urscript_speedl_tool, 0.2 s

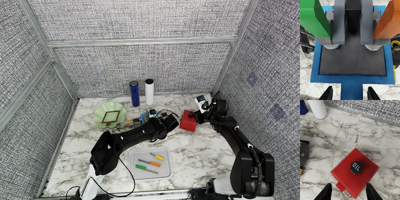R 274 693 537, -31 63 71, 91 -1 41, 45. L 16 760 470, -18 77 61, 97 2 26, 44. Camera 885, 0 73 68, 100 1 0

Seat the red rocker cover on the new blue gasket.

speedl(in_tool([-0.009, 0.015, 0.067, -0.43, -0.10, 0.38]), a=5) # right
rq_move(92) # right
speedl(in_tool([0.005, 0.021, -0.078, -0.13, -0.03, 0.06]), a=5) # left
rq_move(118) # left
